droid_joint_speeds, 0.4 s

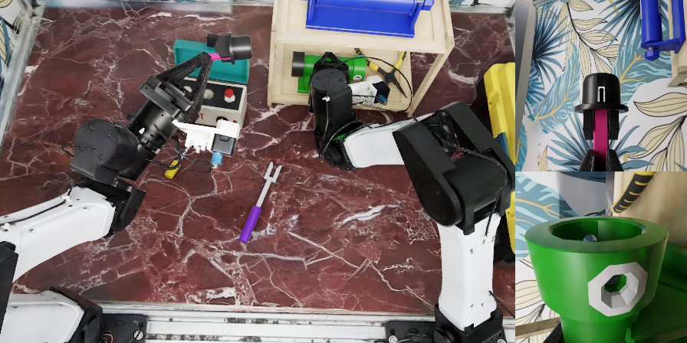R joints 29 124 63 43 30 99, 519 -114 77, 96 -5 -29, -29 1 -96, 40. L joints -24 80 29 70 13 97, 349 102 299, 75 -59 29, 34 -4 -94, 10. Camera -49 19 822, 41 0 -91, 2 -100 1

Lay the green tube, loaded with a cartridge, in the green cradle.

[0.14, -0.32, -0.35, 0.01, 0.12, 0.05, 1.00, 0.00, 0.00, 0.00, 0.00, 0.00, 0.00, 1.00]
